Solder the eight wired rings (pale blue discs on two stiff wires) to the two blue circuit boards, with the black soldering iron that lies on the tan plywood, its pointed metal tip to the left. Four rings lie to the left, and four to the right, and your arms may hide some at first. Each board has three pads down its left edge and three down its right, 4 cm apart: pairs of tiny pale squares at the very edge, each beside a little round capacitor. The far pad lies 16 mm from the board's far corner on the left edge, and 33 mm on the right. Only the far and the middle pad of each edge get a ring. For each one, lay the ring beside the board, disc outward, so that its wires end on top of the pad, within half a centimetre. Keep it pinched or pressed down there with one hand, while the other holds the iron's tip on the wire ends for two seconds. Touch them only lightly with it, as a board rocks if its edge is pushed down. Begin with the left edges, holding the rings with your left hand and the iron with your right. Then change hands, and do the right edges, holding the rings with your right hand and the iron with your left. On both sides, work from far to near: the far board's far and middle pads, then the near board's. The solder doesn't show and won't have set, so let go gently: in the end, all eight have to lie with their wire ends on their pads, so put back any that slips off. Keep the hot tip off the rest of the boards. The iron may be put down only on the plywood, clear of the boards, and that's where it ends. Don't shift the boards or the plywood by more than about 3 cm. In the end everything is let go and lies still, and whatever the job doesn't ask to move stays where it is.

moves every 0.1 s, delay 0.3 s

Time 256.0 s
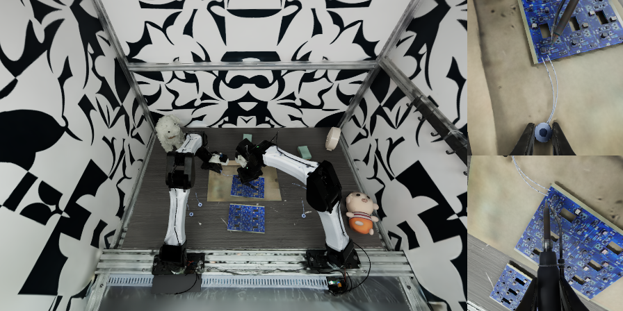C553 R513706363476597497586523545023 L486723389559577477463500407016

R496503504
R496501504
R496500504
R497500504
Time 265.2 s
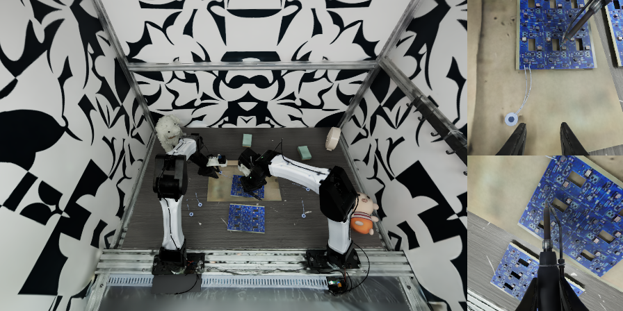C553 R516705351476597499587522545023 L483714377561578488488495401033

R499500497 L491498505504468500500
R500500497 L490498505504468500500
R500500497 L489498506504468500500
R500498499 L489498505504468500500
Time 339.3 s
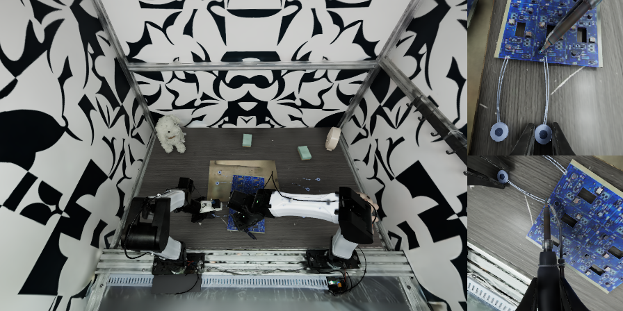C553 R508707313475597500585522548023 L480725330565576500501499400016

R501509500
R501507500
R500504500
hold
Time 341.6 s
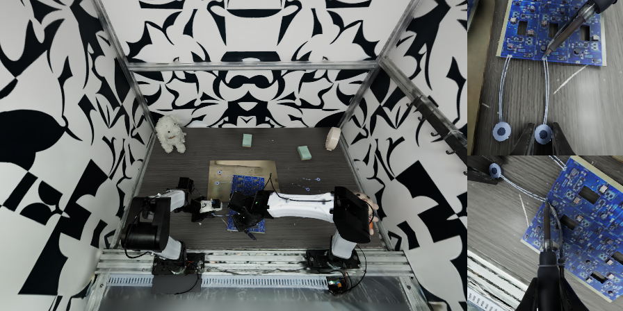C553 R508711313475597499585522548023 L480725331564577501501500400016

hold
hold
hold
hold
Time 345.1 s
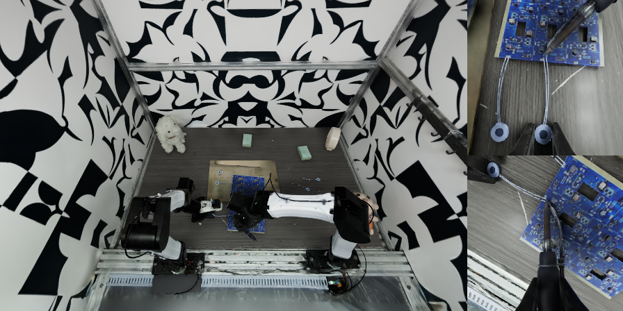C553 R510711313478598499586520547023 L480725330565576500501499400016

R490479504503500506490
R488467505503500508490
R486457507503501509490
R487445511504504513490 L500500501501500501514
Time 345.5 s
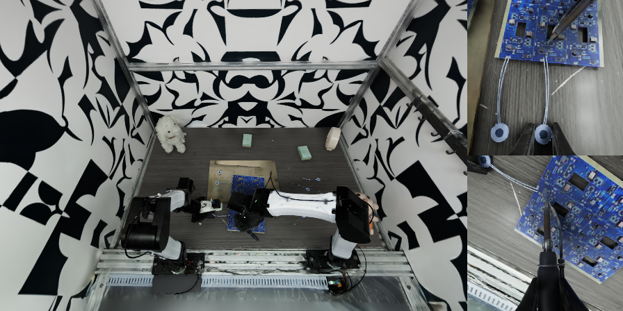C553 R512709312483598497587517547023 L480725330565576500501499400016

R490439515504507515490 L500500501501500501513
R494450513503507513490 L499500501501500501509
R496459519503511516490
R497468525502515519490
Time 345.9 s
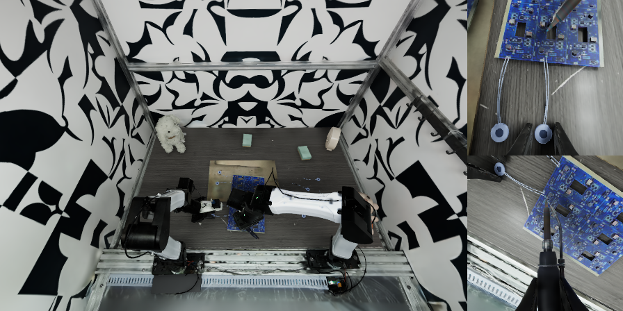C553 R511699312478598498586520546023 L480725330565576500501499400029

R499476530503519523490 L499498501
R497480533503521526490 L499496501
R492482534504521528490 L499488501
R487481536505521530490 L499481501
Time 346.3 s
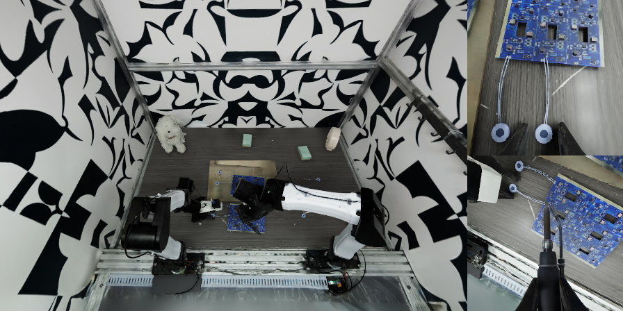C553 R513692316470595501588527538023 L480725330565576500501499400029

R485478538506521531490 L500471501499499500500
R485476539507522532490 L501465500497498499500
R485473540508522533490 L504460498491495497500
R486471540508521533490 L507457497486492494500
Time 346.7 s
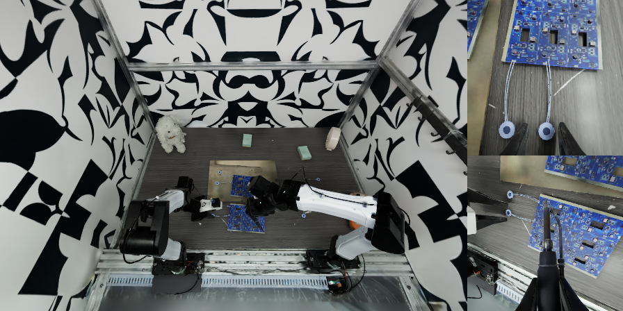C553 R517694324456589510589542517023 L480720332565576503501503400029

R484469533508516527490 L507468495486492494500
R484467535509516528490 L511470495483490491508
R486466536509518529490 L514470496480487489508
R492469540509521530490 L518472501478485486507
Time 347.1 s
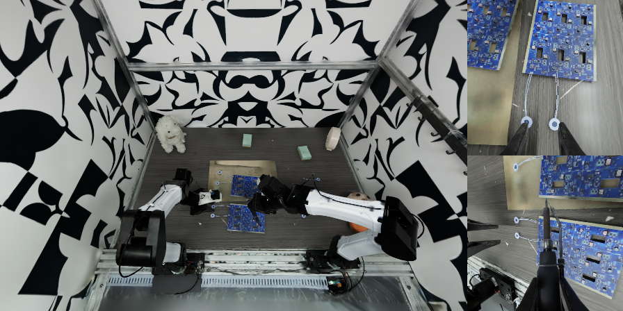C553 R519696332444580521582558499023 L481708335566575503506499400029

R494468543510523531490 L520476504477483485500
R493464545511524532490 L520484503476482484500
R494461546512524533490 L520488505475482484500
R495459547512525533490 L520488509477482484505
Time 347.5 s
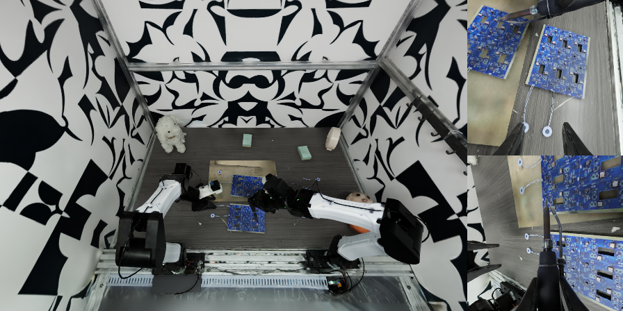C553 R519696337437572529572568489023 L484702335572570502516485402037

R496459547512525533490 L521489511477482484505
R498462547512525532490 L521489511478482484505
R500465546511525532490 L520490511477482483500
R503464546511526532490 L519491511477482483500
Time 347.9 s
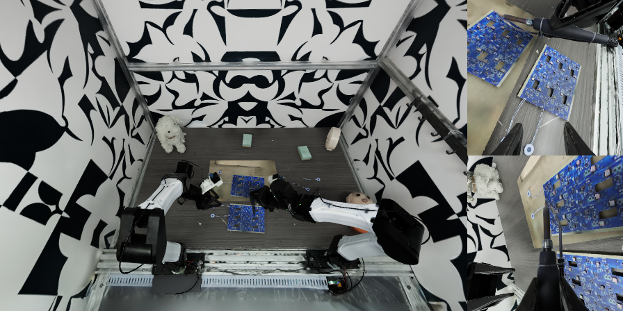C553 R521696346432558545554581477023 L489699336580560501529462412041

R504462545511526532490 L519489512478482483500
R505460544512526532490 L519488513479482484500
R507460542512525532490 L519486514480482484500
R508462537512522528490 L519483516482482484500
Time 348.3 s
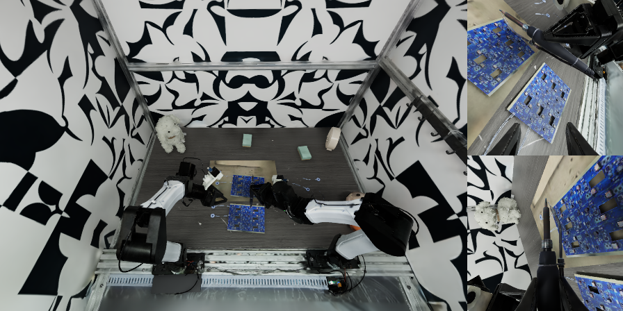C553 R523697355434545560532589469023 L495697338587549504537441429044

R509462532511519525490 L518482518483482484500
R507462524511514520490 L518481519483481483500
R505464518510510516490 L517480520484481483500
R504467514510508513490 L517479520485481484500
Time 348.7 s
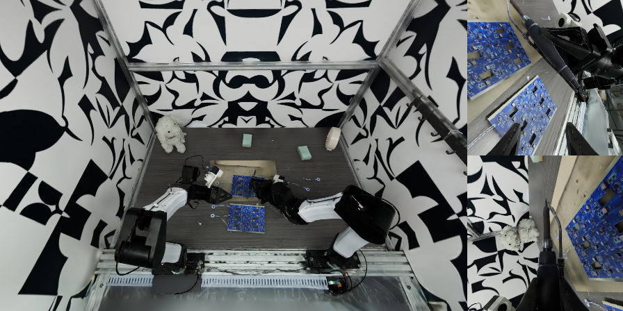C553 R524696363440532573510594467023 L500696340591540510540422451044

R504471513509506511490 L516478522486480485500
R503473511508505509490 L515478524486479485500
R503476510508504508490 L514480524485478485500
R502478509507504508490 L514481524484478485500
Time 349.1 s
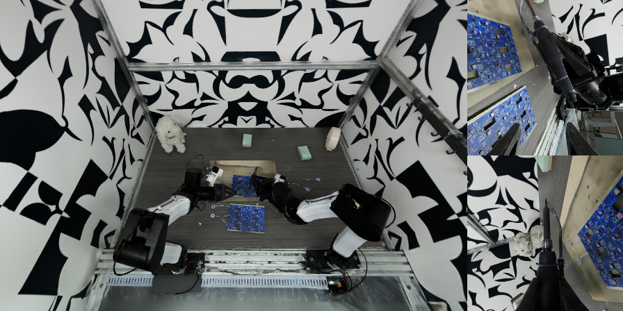C553 R525693366443526578500595469023 L506694342593531518535409476044

R501480507506503507490 L512484523485479486500
R499484505505502505490 L507487521489482489500
R499489503503500503490 L505489519491484490500
R498493502 L504491517492485491500
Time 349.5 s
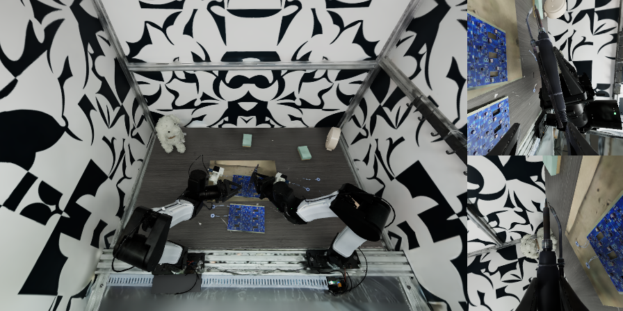C553 R526690368445521581495596472023 L512690346593524529526403498044

R498496501 L505492515492486492500
R497497500 L504493513494487493500
R497498499 L503493514494487493500
R497498499 L503493514494487493500
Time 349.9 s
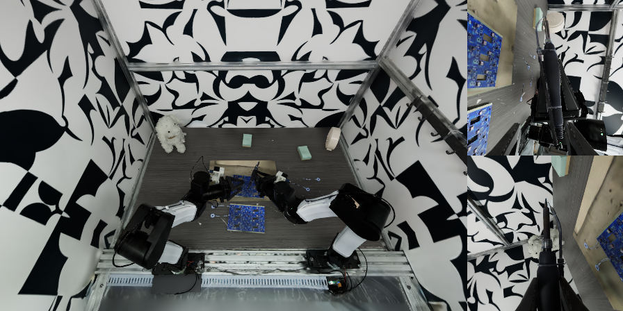C553 R527687369446517582492597475023 L515687349590521537517402512044

R497498499 L502495512496490494500
R498499499 L500495511498492496500
R498500499 L499495510500494497500
L498495508502495497500
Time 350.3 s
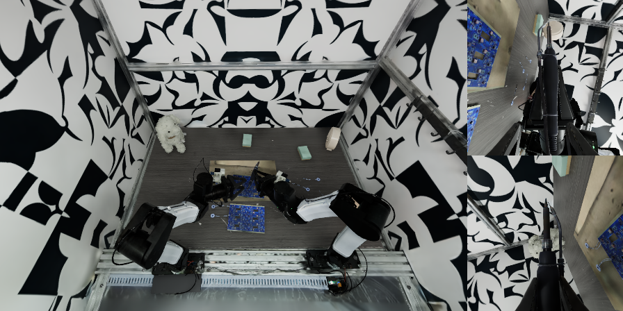C553 R527687369446516582491597475023 L517686350588520543511403522044

L499494507503496498500
L499495506503497498500
L500496505503497499500
L500497503
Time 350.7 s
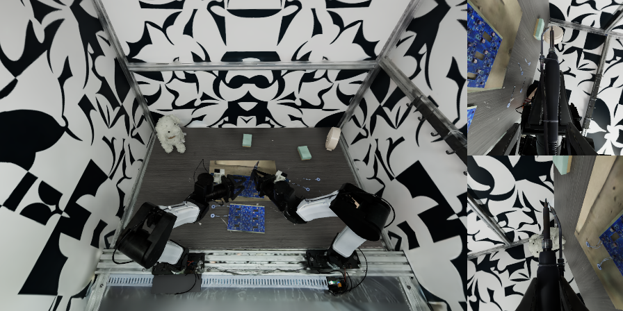C553 R526686369445516582491597475023 L517686352587520545509404526044

L500498502
hold
hold
hold
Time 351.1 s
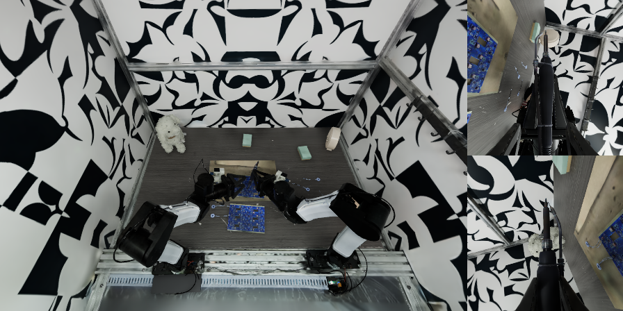C553 R526686369445516582492597475023 L517685353586518548507403524044

L500502499
L500502499
L500502499
L500502499
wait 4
L501501500
L503501500
L507501500
L511500500
L513498502500499499500
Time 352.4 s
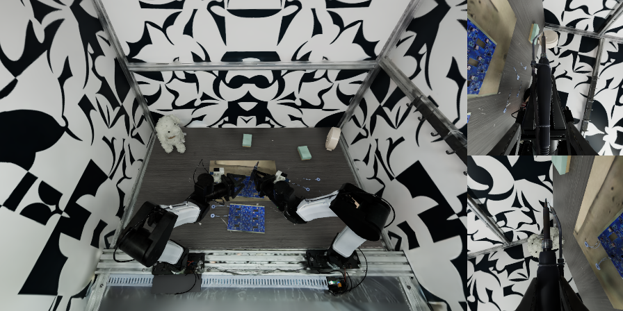C553 R526687369445517582492597475023 L517685353586518548507403523044

L512494504
L510490507502498497500
L510487508503498497500
L511487508503498497500
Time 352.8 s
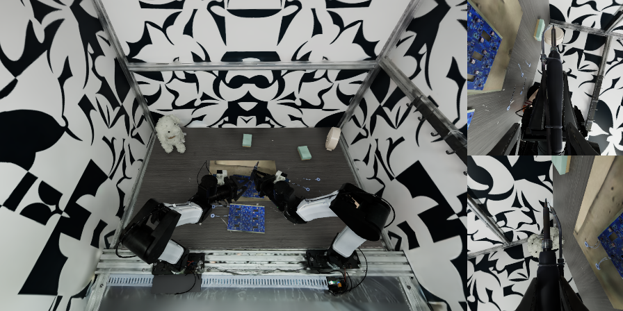C553 R526687369445517582492597475023 L520688351586521546509404526044

L511488508503498497500
L509488508503498497500
L507487508503498497500
L505487508503499497500
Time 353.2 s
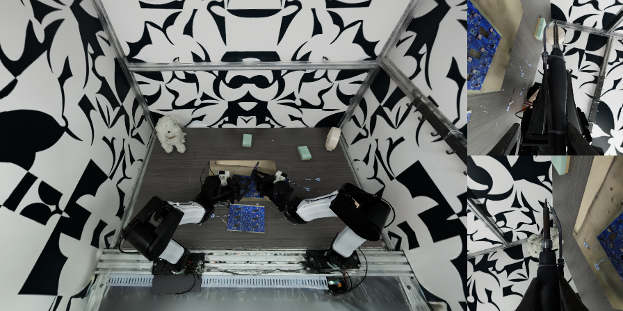C553 R526687369445517582493597475023 L523689351586521547509404526044

R500498500 L504487507503499497500
L504487507503499497478
L503487507503499497478
R500497500 L503490506502499498487
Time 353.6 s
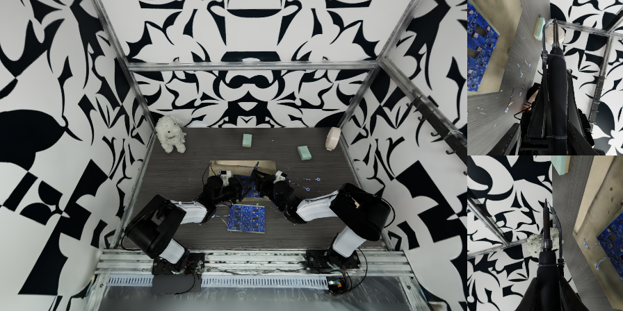C553 R526687369445517582493597475023 L524689352586520547508404526044

R500497500 L501496503
R500498500 L501497502
L501497502
L501498501500500500477
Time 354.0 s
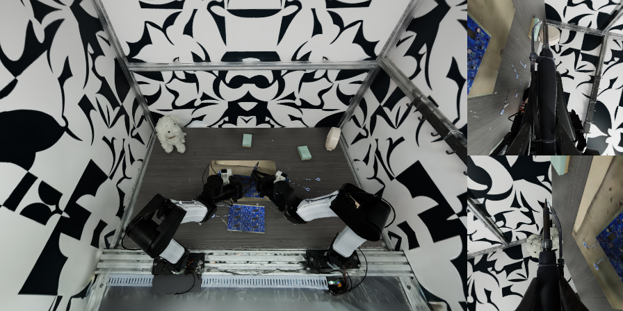C553 R526687369445517582493596475023 L525686353586517548506403524023

L500499500500500500477
L500500500500500500482
L500500500500500500482
L500500500500500500482
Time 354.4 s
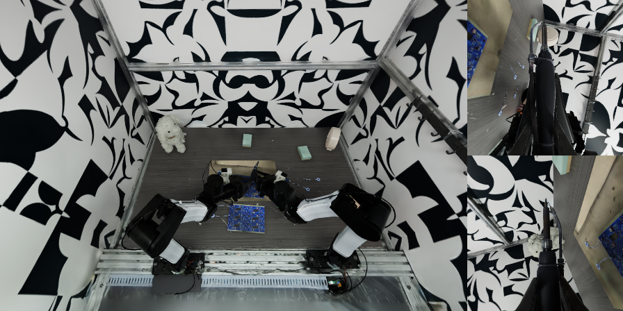C553 R526686369445516582492597475023 L525686353586517549506403523019

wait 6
R500501500500501500523
R500501500500501500523
R501501501500501500520
R502504501
R501506500
R501506500
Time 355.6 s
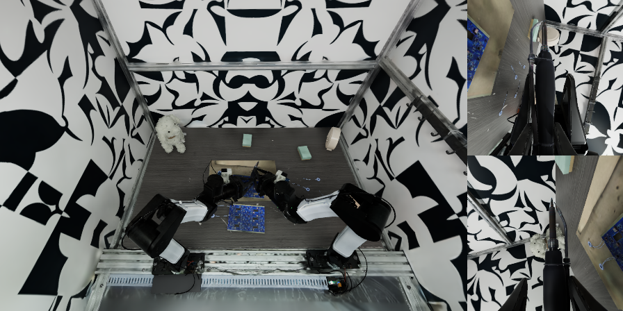C553 R526685369445515582490597476044 L525686353586517549506403524019

R501506500
R501506500
R501506499
R503505499
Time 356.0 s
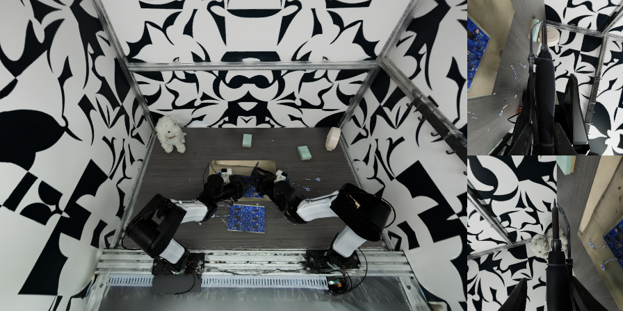C553 R526685369445514583490597477044 L525686353586518549506403524019

R512505495
R521504491
R534504485
R541501483500498499500
R529500486501497500500
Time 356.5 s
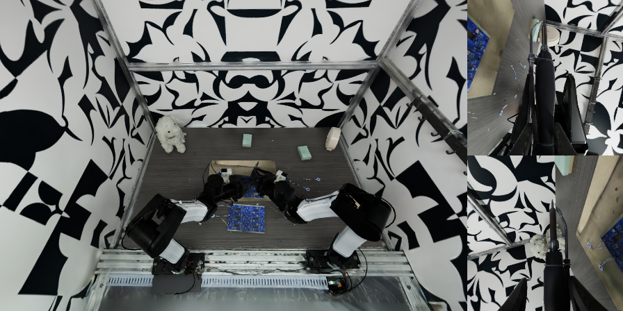C553 R527686369446516583491597476044 L525686353586518549506403524019

R522501489503493496500
R518505490504489492500
R521508491507485487500
R518507492509481484500
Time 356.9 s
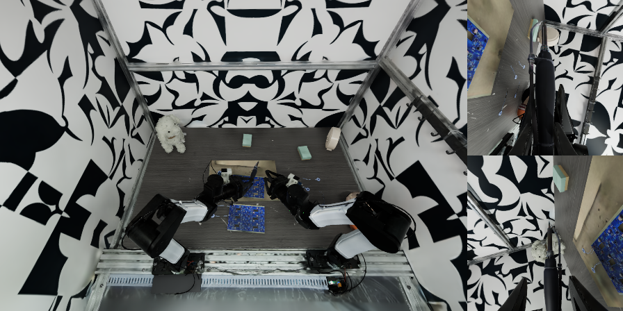C553 R539686366448516584491597476044 L525686353586517549506403524019

R514509491511477481500
R511509490512475480500
R510511487512474478494
R509512486512473478494
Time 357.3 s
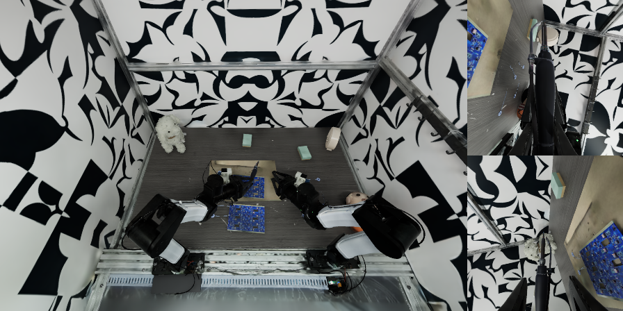C553 R548688366444519580503598479044 L525686353586517549506403524019

R510513484511473478494 L499501499500502502490
R510514485511473478500 L499501499501503504490
R510513485511473478500 L497502499503507509490
R509511488512472478500 L496502497505511513490
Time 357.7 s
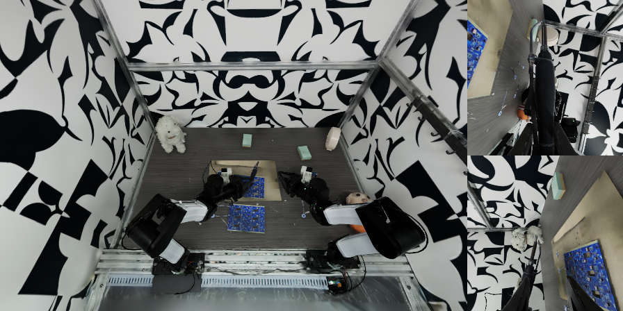C553 R556692367434524571527596493038 L525686353586517549506403524019

R510509489512472479500 L494502496507514517490
R511510488512473479500 L493502493508517520490
R512512486511473479500 L493504490508519522490
R512514485510473479500 L491508488507520524490
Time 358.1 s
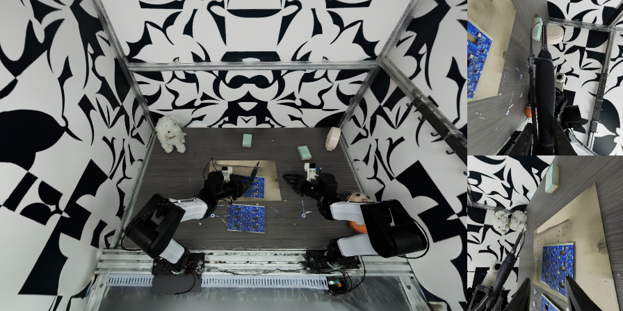C553 R562695367428533561547588508037 L525686354587523544516403519019

R513515486510473480500 L490511486506520524490
R513517485509474480500 L489513484505520525490
R514520484507474481500 L488512483505520525490
R514520483506475481500 L487513483505520525490
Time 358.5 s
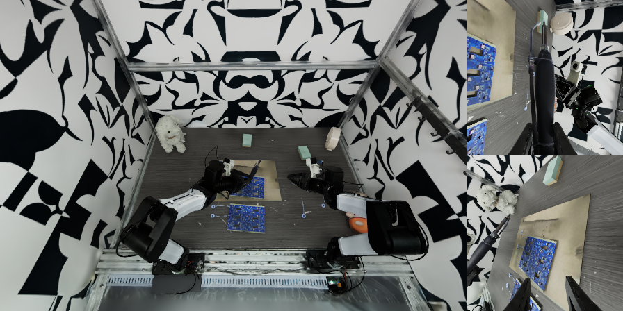C553 R568697367426543551562573529037 L524686355587537534538407504019

R515519484507475482500 L486515483504520525490
R515518483507475482500 L484519483503519525490
R516518483507476482500 L483521484502518526490
R517517484507476482500 L482520484503518527490
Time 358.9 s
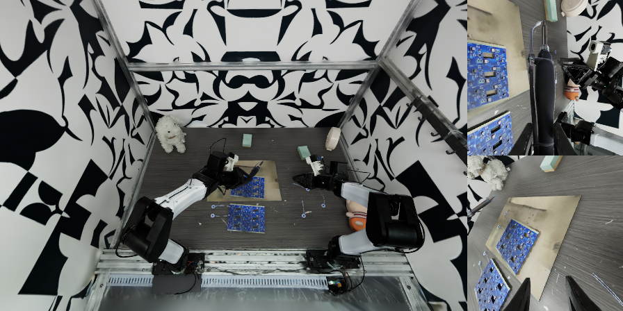C553 R574702367427554543569557545037 L522685354583550525554416488018

R518517486507477482500 L483517484503518527490
R519517487506478482500 L482516484504519527490
R519517487506478481500 L482516482503519527490
R520517487506479481500 L481516482503518527490
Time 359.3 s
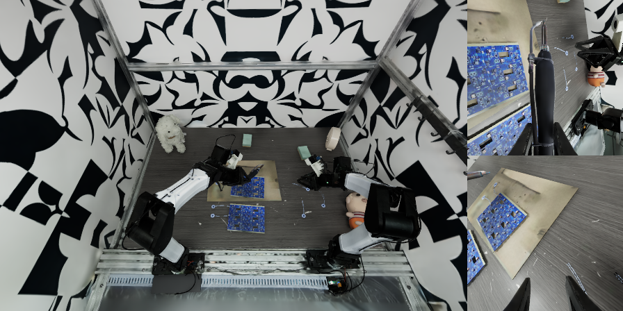C553 R581706366431564534567537564037 L520687354574565517567431472018

R520519488506479482500 L480515483503518527490
R520520488505480483500 L480514484503517527490
R513516489503485488500 L481511485501512521490
R510515490502487490500 L482512485500511519490
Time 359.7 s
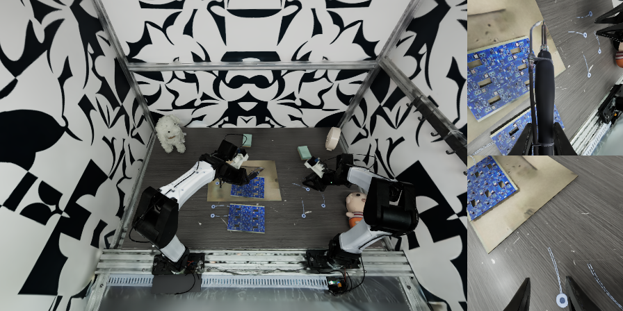C553 R588710366440575529559516579037 L518689353560579512574451454018

R508515491501489493500 L483512485499510518490
R505514491500491495500 L486510487498508515490
R503513492498494498500 L489511487498506512490
R500511493498496500500 L489512487497504510490
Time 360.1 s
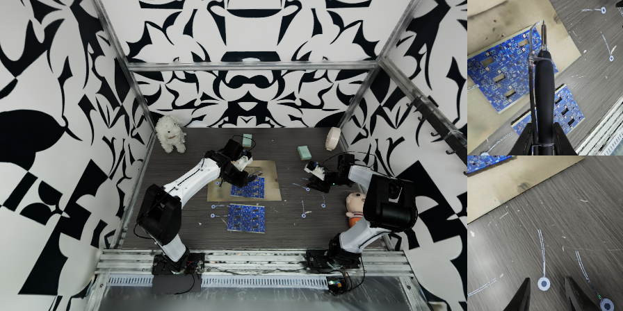C553 R594715365449582527548501587037 L515691352547588511575468442018

R498510492497498502500 L490510488496502508490
R498510493497498502500 L491512487495501506490
R497511492497499503500 L492514486494500505490
R496512491496499503500 L492514486494500505490
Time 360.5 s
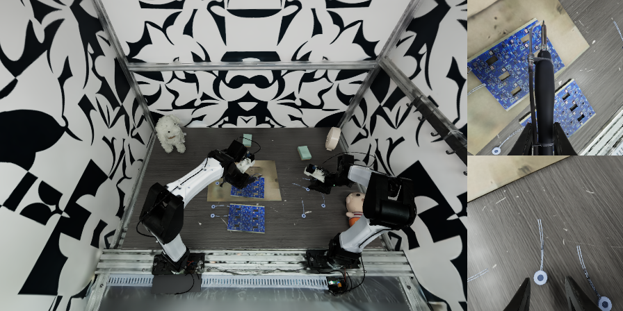C553 R596718365452584526543497590037 L515692351540591512573476436018

R496512490496500504500 L493516485494500505490
R495512489495500504500 L493516486494500504490
R495511488495500504500 L493515487494499504490
R495510487495500504500 L493513488495499504490
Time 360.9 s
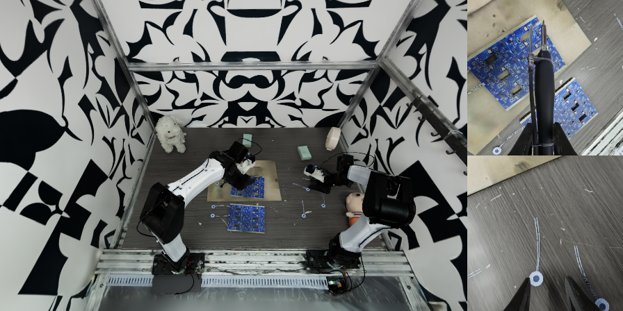C553 R597719366453584527543495590037 L515693350539591511573477435018

R495510486495499504500 L493511489495499504490
R494509486494500504500 L493510489495499504490
R494509486494500504500 L492510489494499504490
R495507488495500504500 L491510489494499504490
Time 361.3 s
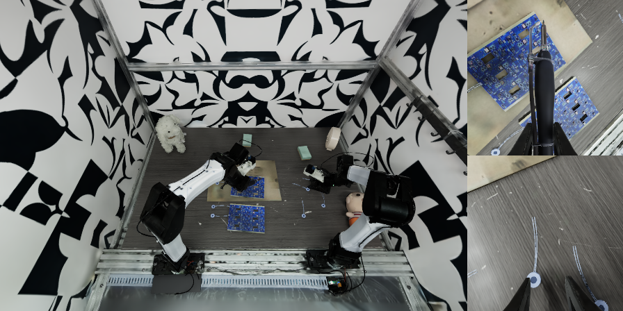C553 R597720366453584527543495590037 L515695350539592511572477435018

R496504492497499503500 L492509490494499504490
R496500496498499503500 L493507491495499503490
R496499497 L495505494496499502490
R497499498 L497502496
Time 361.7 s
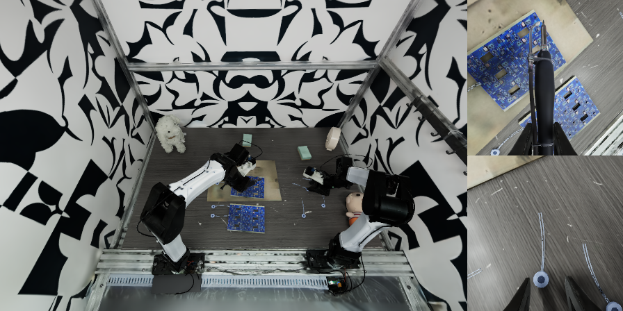C553 R596722364452584525543498590037 L514696349538592510573477435018

R498498499 L498500498
hold
hold
hold
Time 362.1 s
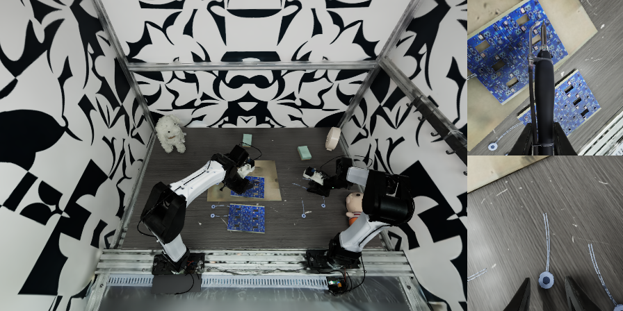C553 R596722363450584523542500591037 L513697347535593507574477436018

R501499502
R501499502
R501499502
R501499502
R501499502
R501499502
R501499502
R501499502
R500499502
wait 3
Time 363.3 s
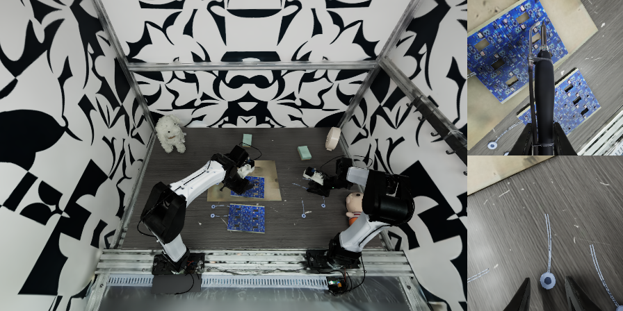C553 R595722363450583523542501591037 L513697347535593506574477437018

R500501500
R500502500
R500505500
R500508500
R500508500
R500509499
R500509498
R499509497
R499508496
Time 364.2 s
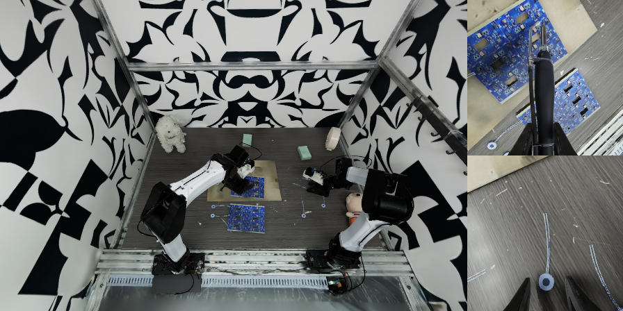C553 R596723363450583523542501591037 L513697347535593506574476437018

R499507495
R498507494
R498507494
R498506494
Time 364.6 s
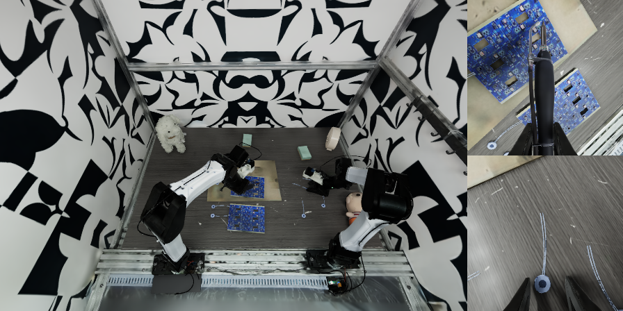C553 R596723364450583524542500591037 L513697347535593506574476437018

R499505495
R499503497
R500502498
hold
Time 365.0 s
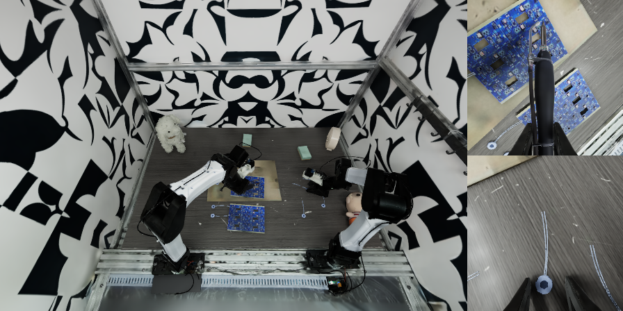C553 R596724363450583523542500591037 L513697347535593506574476437018

hold
hold
hold
hold
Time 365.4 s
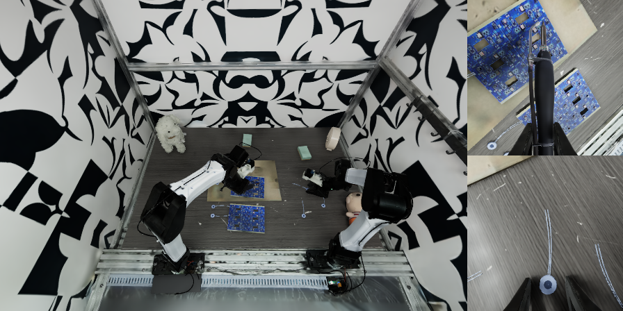C553 R595725363450583523542501591037 L513697347536593506574476437018

hold
hold
hold
R500501500
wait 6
R500500500500500500495
R500500500500500500495
R500500500500500500494
R500500500500500500494
R500500500500500500494
